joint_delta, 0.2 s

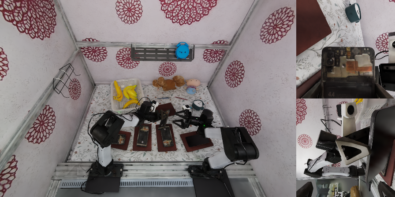R joints 3 90 25 58 -77 87, 277 -123 182, 16 99 -4, -4 -3 -100, 91. L joints -36 107 55 21 34 -51, 325 -54 114, 23 -88 -42, -23 -47 85, 73. Camera -135 67 876, 64 -1 -77, 1 -100 2

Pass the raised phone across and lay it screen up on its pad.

R519520512581505557501 L477458421708445323459
